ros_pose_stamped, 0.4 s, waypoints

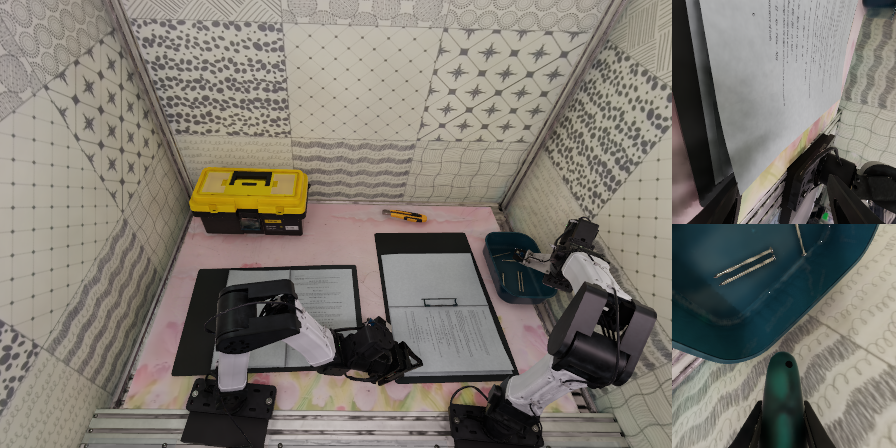R 348 -517 148, 38 -48 -79, 75 -34 57, 26. L 99 -110 51, 13 -82 -56, 15 -55 83, 62. Camera -208 67 902, 66 4 -75, 8 -100 3
right_pose: {position: {x: 0.3482, y: -0.5174, z: 0.1478}, orientation: {x: 0.817, y: 0.477, z: 0.045, w: 0.321}}
right_gripper: {position: 0.0263}
left_pose: {position: {x: 0.0989, y: -0.1102, z: 0.0506}, orientation: {x: 0.879, y: 0.096, z: 0.022, w: 0.467}}
left_gripper: {position: 0.0624}

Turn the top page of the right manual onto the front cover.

right_pose: {position: {x: 0.3483, y: -0.5175, z: 0.1475}, orientation: {x: 0.816, y: 0.478, z: 0.045, w: 0.323}}
right_gripper: {position: 0.0000}
left_pose: {position: {x: 0.1016, y: -0.1102, z: 0.0602}, orientation: {x: 0.876, y: 0.096, z: 0.025, w: 0.472}}
left_gripper: {position: 0.0620}
